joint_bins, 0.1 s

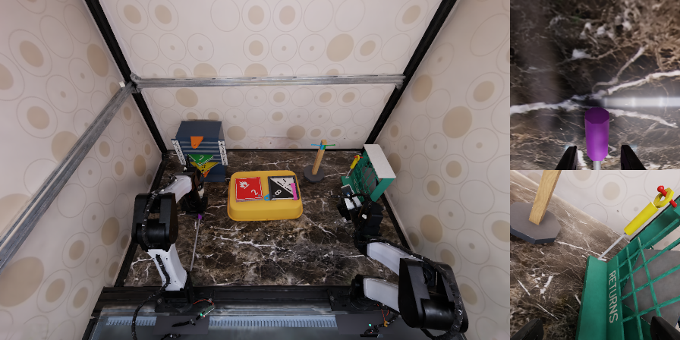R joints -6 69 16 36 2 -34, 348 -346 128, 94 -14 -31, 6 -84 54, 78. L joints 0 107 71 -55 0 0, 328 306 32, -3 0 -100, 0 -100 0, 35. Camera -123 54 879, 64 0 -77, -1 -100 -1

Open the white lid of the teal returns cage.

112 115 127 127 107 99 181 124 110 113 150 144 129 108
